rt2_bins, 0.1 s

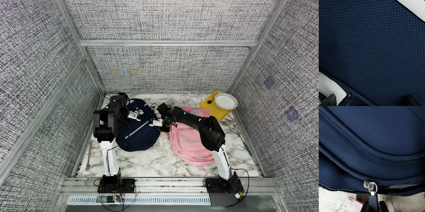R 348 50 43, 6 33 -94, 99 -10 3, 11. L 424 281 44, 3 -19 -98, -97 23 -7, 76. Camera -127 65 886, 64 0 -77, 0 -100 0

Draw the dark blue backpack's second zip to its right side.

0 138 130 128 133 124 128 255 128 128 128 128 128 128 43
